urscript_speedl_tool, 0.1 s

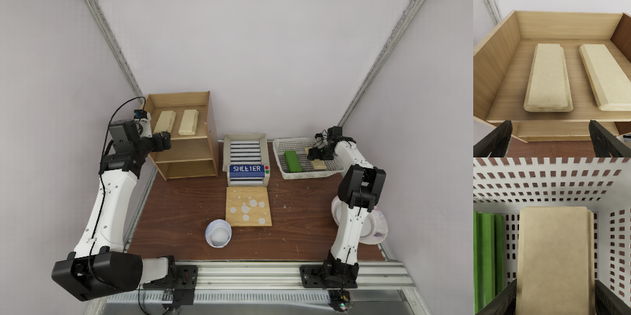R 446 717 595, -3 91 42, 100 2 3, 70. L -325 435 478, -5 42 91, 100 0 6, 87. Camera 795, -1 77 64, 100 1 0

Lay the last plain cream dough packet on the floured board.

speedl(in_tool([-0.025, -0.002, 0.012, 0.02, -0.14, 0.01]), a=5) # right
rq_move(76) # right
speedl(in_tool([0.000, 0.000, 0.000, 0.00, 0.00, 0.00]), a=5) # left
rq_move(7) # left
